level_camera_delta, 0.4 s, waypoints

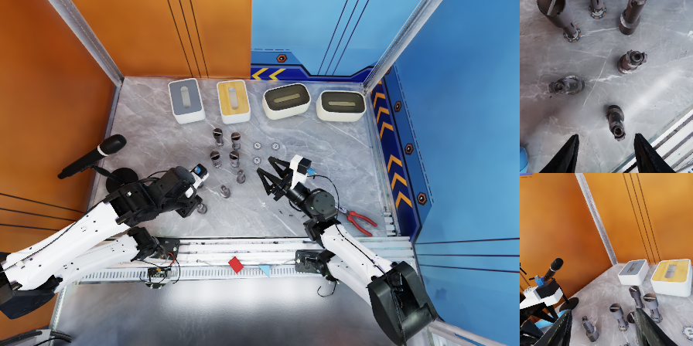R 52 601 234, -75 -14 64, 57 36 74, 59. L -176 706 168, 25 92 30, 77 0 -64, 53. Camera 849, 5 94 33, 100 -5 0

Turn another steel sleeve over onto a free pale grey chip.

R544442457519483517501 L503530482495501504500
